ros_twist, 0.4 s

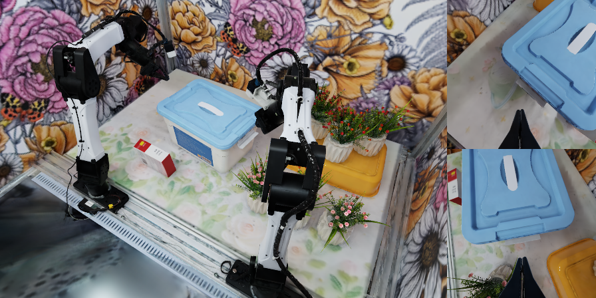R 352 -95 229, 19 59 -78, 95 -31 -1, 3. L 415 318 221, 36 -52 -78, -81 -59 2, 2. Camera -265 -341 810, 59 35 -73, 51 -86 0

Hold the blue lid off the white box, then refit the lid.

right_twist: {linear: {x: 0.035, y: 0.194, z: 0.057}, angular: {x: 0.33, y: -0.17, z: 0.21}}
right_gripper: {position: 0.040}
left_twist: {linear: {x: -0.201, y: -0.041, z: 0.026}, angular: {x: 0.23, y: 0.00, z: -0.13}}
left_gripper: {position: 0.052}
